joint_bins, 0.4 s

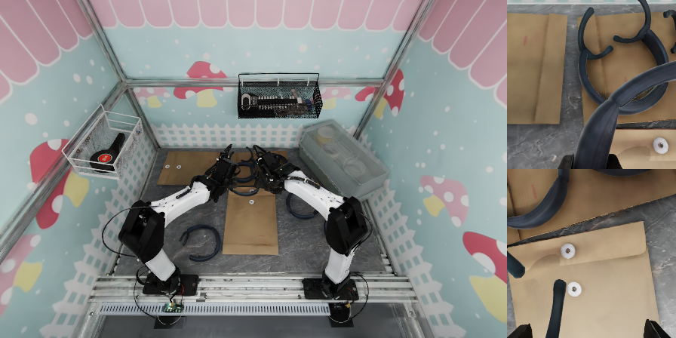R joints 36 105 89 -47 8 46, 373 -55 153, 44 16 -88, -14 -96 -25, 70. L joints -33 95 69 -20 -23 -24, 411 119 158, 74 -1 -67, 1 -100 2, 20. Camera -151 -6 914, 63 1 -78, 2 -100 1

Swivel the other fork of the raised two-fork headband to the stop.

126 108 96 142 127 127 193 126 129 129 127 127 126 0
